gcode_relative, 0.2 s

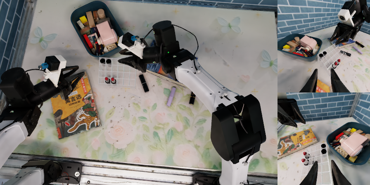R 426 89 118, 4 91 -41, 100 -7 -6, 27. L 348 228 147, 69 -64 -34, -65 -75 10, 27. Camera 152 5 750, 23 2 -97, 9 -100 0

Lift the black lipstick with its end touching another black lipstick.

T1 G91 G1 X-6.1 Y-16.1 Z-3.3 A-2.7 B1.6 C-4.2 S26.7
T2 G91 G1 X9.8 Y22.3 Z15.9 A-3.9 B2.2 C1.0 S26.5
